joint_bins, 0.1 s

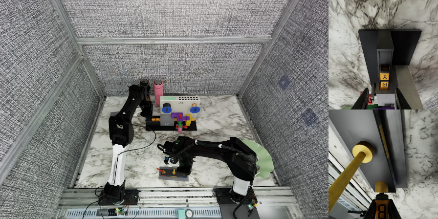R joints 61 107 73 -70 -7 -10, 112 -56 51, -23 -17 -96, 92 -35 -16, 16. L joints -13 137 135 -84 15 -103, 453 152 119, 1 -26 -96, 100 -1 1, 36. Camera -118 64 887, 63 0 -78, -1 -100 -1

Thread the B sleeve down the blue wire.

128 128 128 128 128 128 0 128 128 128 128 128 128 98
